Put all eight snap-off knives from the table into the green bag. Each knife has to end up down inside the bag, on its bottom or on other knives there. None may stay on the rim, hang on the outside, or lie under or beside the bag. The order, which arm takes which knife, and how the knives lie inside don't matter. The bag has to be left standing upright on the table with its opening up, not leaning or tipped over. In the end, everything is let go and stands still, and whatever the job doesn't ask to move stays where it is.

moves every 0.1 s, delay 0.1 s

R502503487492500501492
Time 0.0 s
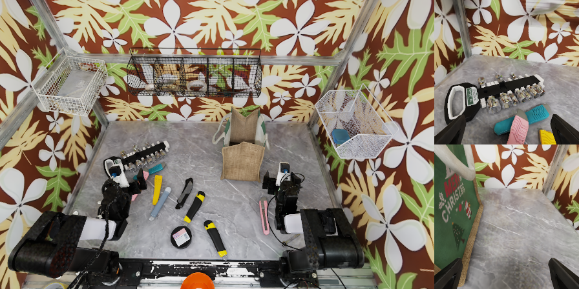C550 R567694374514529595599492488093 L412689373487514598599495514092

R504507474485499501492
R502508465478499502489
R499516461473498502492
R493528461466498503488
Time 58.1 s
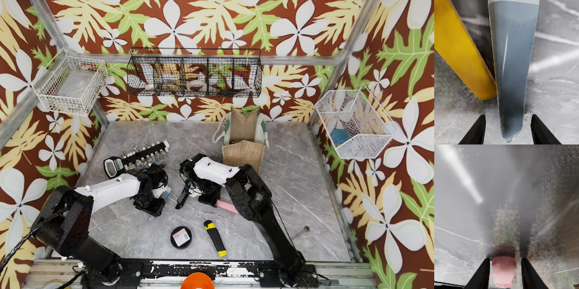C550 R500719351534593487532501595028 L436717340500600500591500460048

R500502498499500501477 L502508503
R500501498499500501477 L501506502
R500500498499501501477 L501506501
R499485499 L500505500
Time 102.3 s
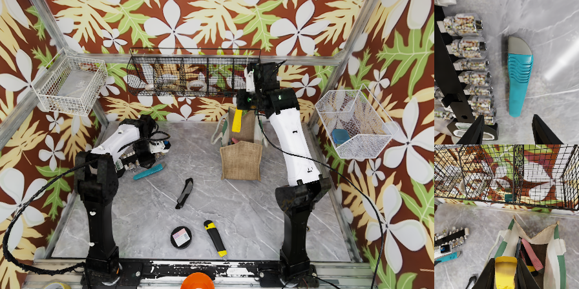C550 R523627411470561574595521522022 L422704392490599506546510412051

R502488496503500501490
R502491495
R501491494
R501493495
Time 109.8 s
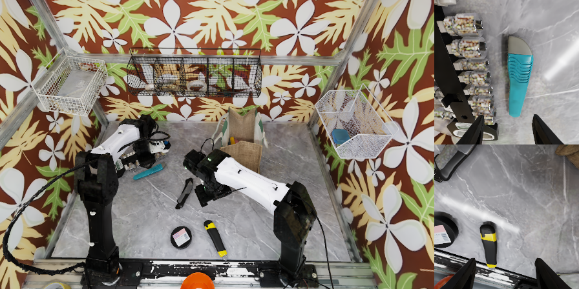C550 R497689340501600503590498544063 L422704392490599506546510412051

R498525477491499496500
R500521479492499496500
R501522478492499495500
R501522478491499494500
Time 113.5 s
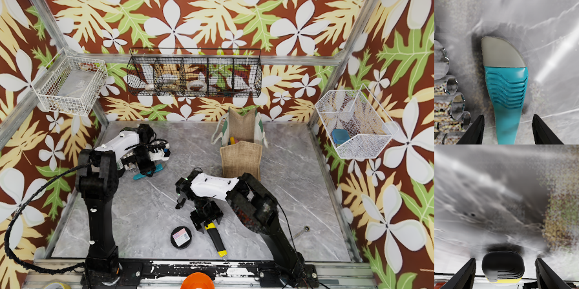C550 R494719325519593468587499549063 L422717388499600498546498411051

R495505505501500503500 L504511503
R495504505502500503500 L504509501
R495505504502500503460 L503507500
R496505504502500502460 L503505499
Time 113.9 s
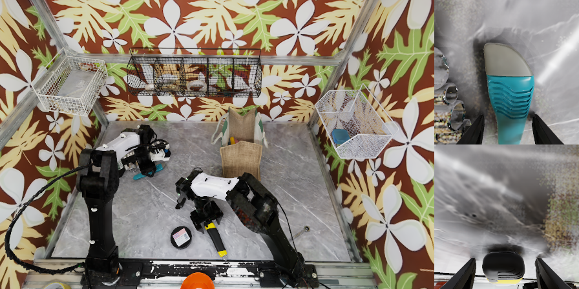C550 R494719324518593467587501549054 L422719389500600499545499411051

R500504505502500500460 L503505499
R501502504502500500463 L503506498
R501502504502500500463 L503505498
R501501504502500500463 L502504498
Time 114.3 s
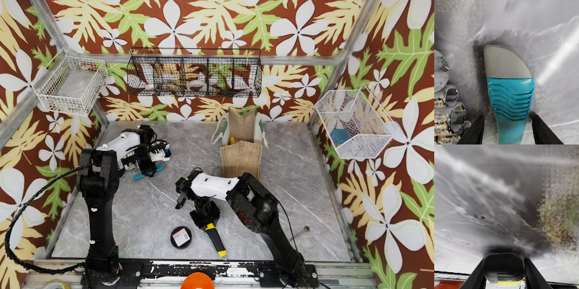C550 R493719324517593466587502549038 L422719389500600499545499411051

R501487504 L502504498499500499460
R501473504 L502504498499500499460
R501459506503500501490 L502504497499500499468
R501445507504501502490 L502504496498500499473
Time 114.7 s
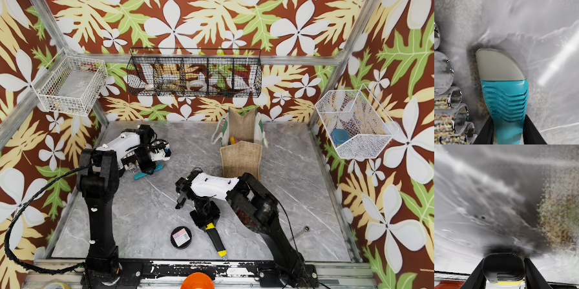C550 R493719325516593467587502549038 L422719390501600501545500411028

R504434505504501503490 L502503496498500499473
R508442500503501502490 L502503496498500499473
R511442501504502504490 L502503497
R514443503505503505490 L502502497
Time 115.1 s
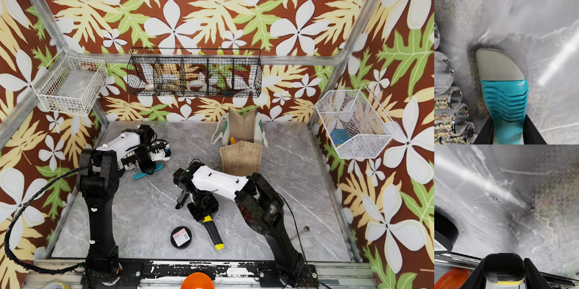C550 R491708328512595472588504548038 L422719390501600501545500411028

R514438508508504507490 L502501497
R511447506507503506490 L502502497
R512441511510503509490 L501486497
R514437515513503511490 L500472497
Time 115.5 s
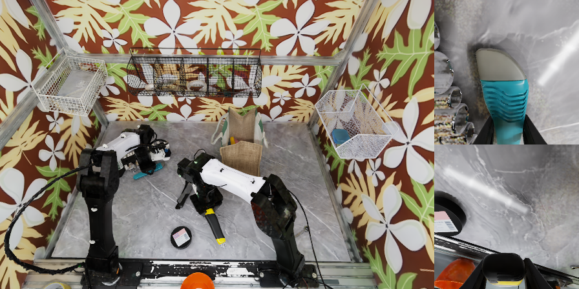C550 R492696332504598478589506545038 L422719390501600501545500411028

R517428523517504514490 L508450494499502499490
R518420528520505516490 L513429495502504501490
R517425526519504515490 L518429495505505502490
R516435523517503512490 L523434491507507502490
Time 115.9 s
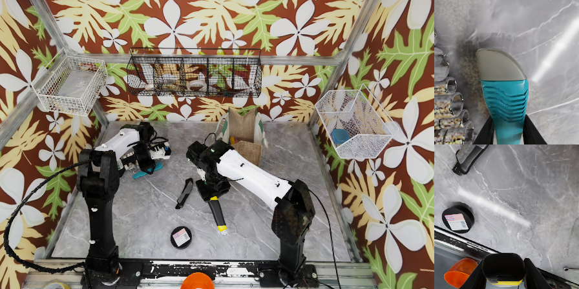C550 R496679340490599495590512541038 L425712387503600495544494410028

R515444520515502510490 L524441488507507502490
R511459511511501507490 L514454494507504502490
R511456512512501507490 L512460497508503501490
R512450514513501509490 L514463498509503501490
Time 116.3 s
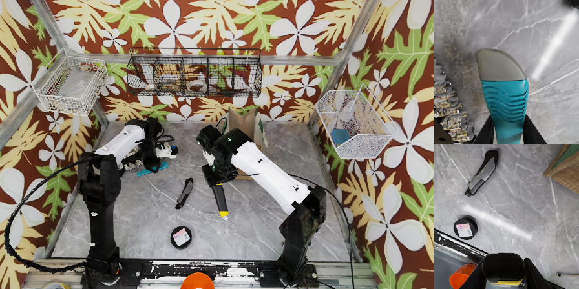C550 R499668348482598506591514539038 L433703383502600494536493407028

R513442520516502511490 L518461496510504501490
R512450514514502509490 L514464497510503501490
R512450512514501509490 L516466495510503501490
R511449513515501510490 L515469494509503502490
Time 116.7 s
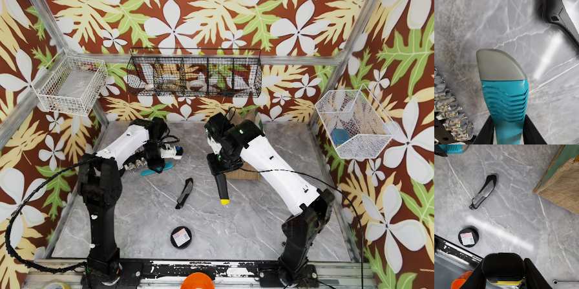C550 R501659355476596517591516538038 L439700380502600496530495405028

R512443519517502512490 L518470493509504502490
R511451513514502510490 L513471497509503501490
R509448514516501511490 L513471496510503501490
R508445515517501511490 L514472496510503501490
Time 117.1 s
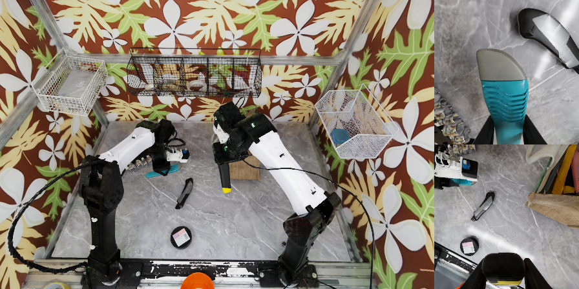C550 R504651361472592527591517537038 L445698376502600496524495403029

R509439520519501513490 L518472495511503501490
R507447515516501511490 L514472500511502501490
R505451516516500511490 L515473500512503501490
R505453518515500511490 L515473501512503501490
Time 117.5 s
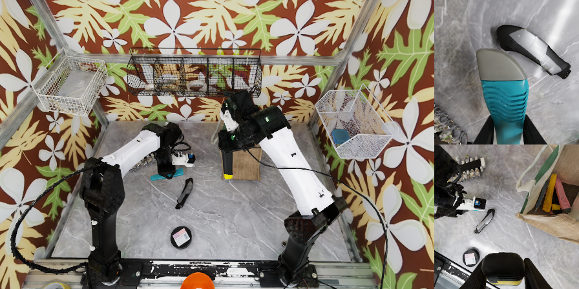C550 R507639368466586540591519536038 L451698372502600496519495402029

R506448524518501512490 L518473499512503501490
R504455519515501511490 L514473502512502501490
R503457520516500510490 L515474501512503500490
R503456523516500510490 L516474501512503500490
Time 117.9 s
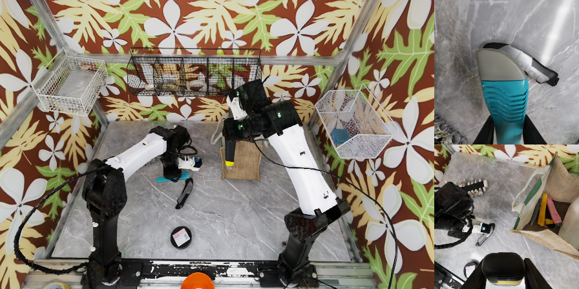C550 R511630374462578550591522536038 L458698368501600496514496401029

R504451529518501511490 L519474500513504500490
R506451534520501511490 L528475496513506500490
R506454535521501510490 L533476494513507499490
R506456535521501508490 L535477494513507499490
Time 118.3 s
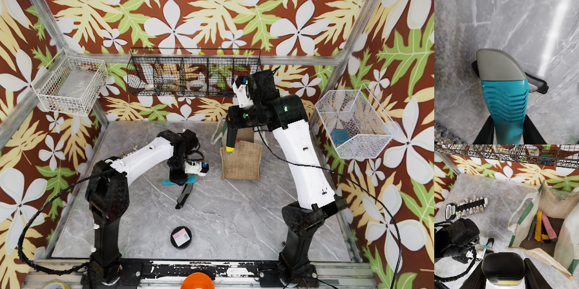C550 R514623384459569559591523535038 L465698364500600497506497400029

R506462538520501506490 L536479494512507499490
R507467539520501505490 L537481496512507499490
R508472538519501503490 L538483498512506499490
R508482535516502501490 L540487500511506499490
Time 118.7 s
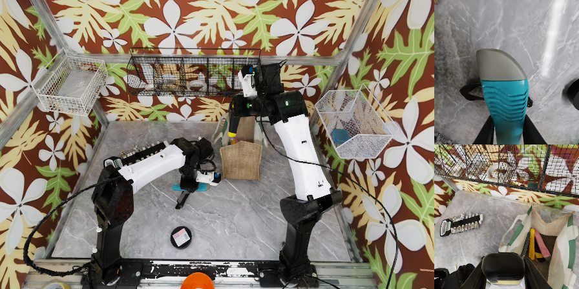C550 R517620396460561568591521534038 L477698356500600500494500400029

R507492534512502499490 L540491501509506499490
R506500527509502498490 L541493502508507499490
R507502523507503497490 L541493501507507499490
R505494513507502498490 L540494500506507499490
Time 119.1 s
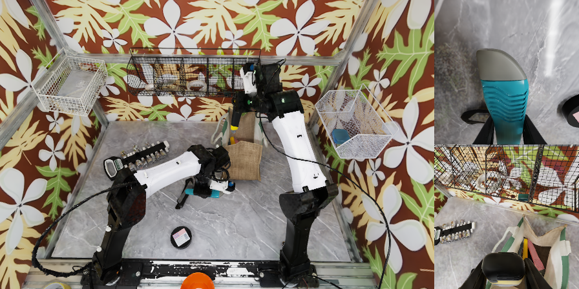C550 R520625406463559571593518533038 L490701352500600501484501401029

R503483508508501500490 L539495498504507499490
R502478504509500501490 L537498497503507499490
R502477503509500501490 L537500496502507499490
R502477502508501502490 L534503495501507499490
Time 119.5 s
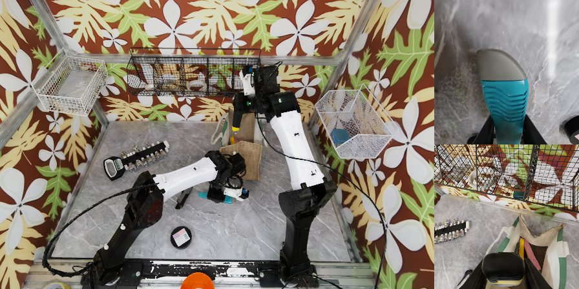C550 R520627408465560572593515532038 L502706349500600499475499403029

R502478501508501502490 L531504496501507499490
R502480500507501502490 L523500498502506499490
R502482499505500502490 L516498501503504498490
R502486497504500501490 L512496503503503498490
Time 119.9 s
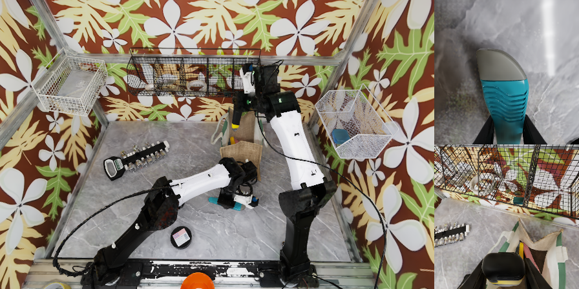C550 R520625409465558574593515533038 L511713345498600496469495405029

R502487496 L511496505504502497490
R501489495 L512496506504502497490
R500489495 L512495505505502497490
R500490496 L511494506505502496490
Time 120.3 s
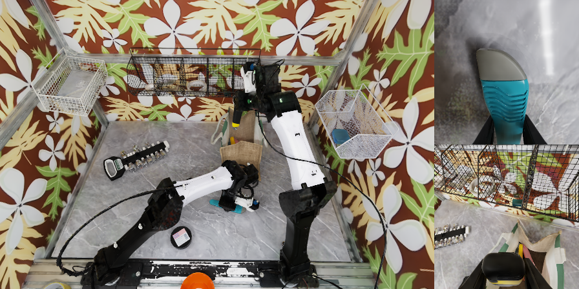C550 R521624410465557575593515533038 L511717345497600494468493406029

R500493497 L511492508506501495490
R499499498 L509493509506501495490
R499502499 L507495508506501496490
R499504500 L506495507505501497490
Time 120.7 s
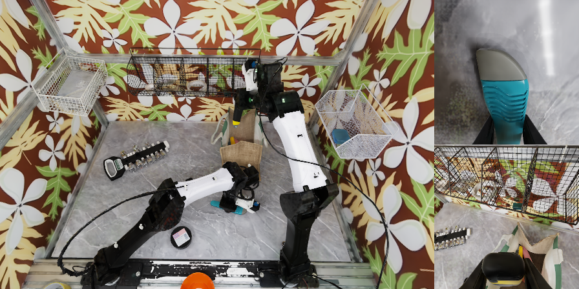C550 R521621408465554576593514533038 L512719344497600494467493406029

R499504500 L506495507505501497490
R499504501 L506495507505501497490
R499504501 L506495507505501497490
R499504501 L506495507505500498490
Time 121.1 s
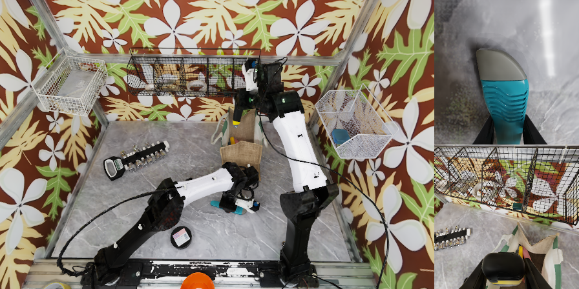C550 R521621408465554576593514533038 L512719344498600494467494406029

R499504501 L506495507505500498490
R500504501 L506495507505500498490
R500504501 L506495507505501498490
R500504501 L506495507505500498490
R499504501 L506495507504500498490
R500504501 L505495507504500498490
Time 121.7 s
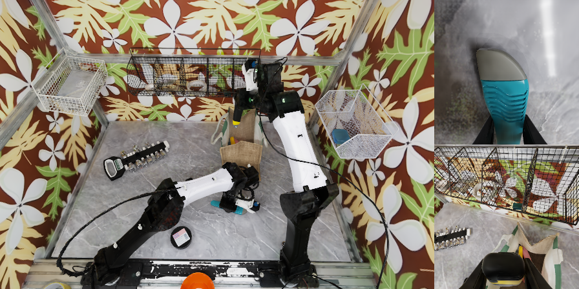C550 R521621408465554576593514533038 L513719345499600496466496406029

R500503501 L501495504
R500503501 L499495502
R499503500 L499495501
R500503501 L499495500
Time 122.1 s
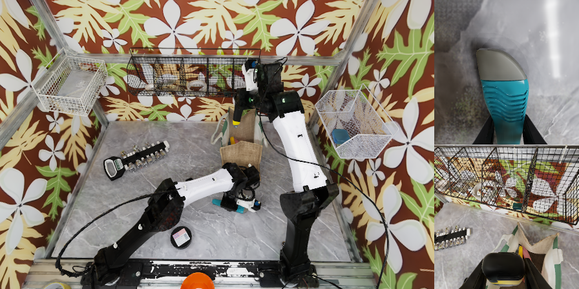C550 R521621408465554576593514533038 L514719346500600499466499406029

R500503501 L500495500
R500503501 L500496500
R499503501 L499496500
R500503501 L499497499
